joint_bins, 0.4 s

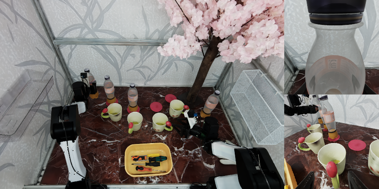R joints 4 80 22 37 -48 -4, 321 -157 141, 57 78 -24, 76 -62 -20, 54. L joints 11 121 76 35 10 2, 605 385 174, 98 0 -18, 0 -100 0, 62. Camera -142 51 886, 67 -1 -74, 1 -100 2

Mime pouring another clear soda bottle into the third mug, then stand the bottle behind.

130 136 124 142 130 130 146 128 129 129 128 128 129 57
